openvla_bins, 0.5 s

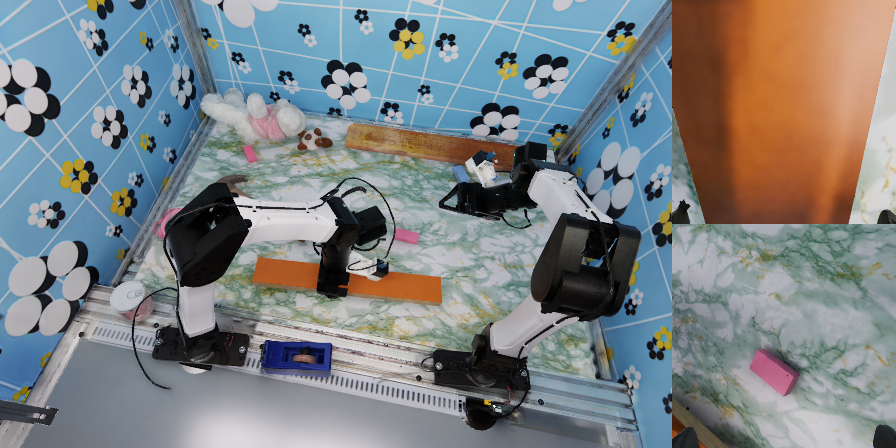R 289 -41 885, -57 13 81, 82 13 55, 89. L -3 126 873, -3 55 84, -10 83 -55, 89. Camera 851, 2 -54 -84

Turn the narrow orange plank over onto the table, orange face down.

128 129 129 127 128 128 250 128 135 139 128 129 128 251
